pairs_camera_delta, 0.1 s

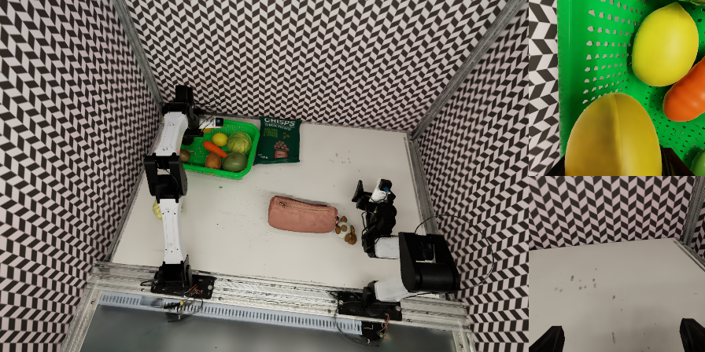R 384 36 988, 18 -75 64, 98 19 -6, 82. L -260 -201 1121, 9 1 100, 0 100 -1, 58. Camera 978, 2 -51 -86

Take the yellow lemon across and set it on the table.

R: position x=+0 y=+0 z=+0 rotation rx=+0.1 ry=+0.0 rz=+0.0 grip=-1 | L: position x=+30 y=+4 z=-44 rotation rx=-4.1 ry=+4.1 rz=-11.8 grip=-41
